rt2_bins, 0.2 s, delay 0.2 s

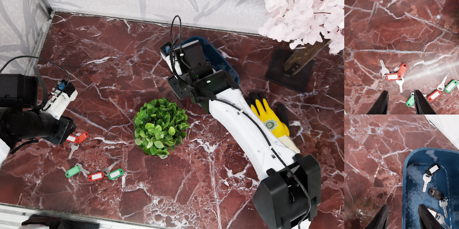R 491 31 102, 49 31 -81, 70 -69 16, 39. L 286 324 129, 26 -8 -96, -29 -96 0, 34. Camera 158 15 766, 30 4 -95, 14 -99 1

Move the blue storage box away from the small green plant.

0 129 127 116 128 128 127 141 128 128 128 128 128 128 156
